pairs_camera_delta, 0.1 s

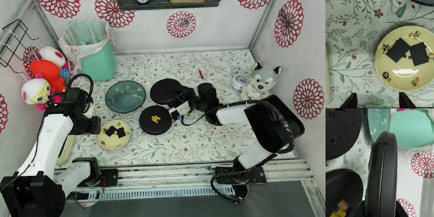R 64 -57 889, -71 -28 65, -32 -69 -65, 31. L -296 90 807, 1 34 94, 100 -3 -1, 52. Camera 832, -2 -55 -84

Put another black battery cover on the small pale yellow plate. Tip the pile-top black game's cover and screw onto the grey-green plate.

R: position x=-31 y=-17 z=-7 rotation rx=+3.5 ry=-1.2 rz=+2.1 grip=-31 | L: position x=+1 y=-1 z=+1 rotation rx=+0.2 ry=+0.2 rz=+0.1 grip=+1
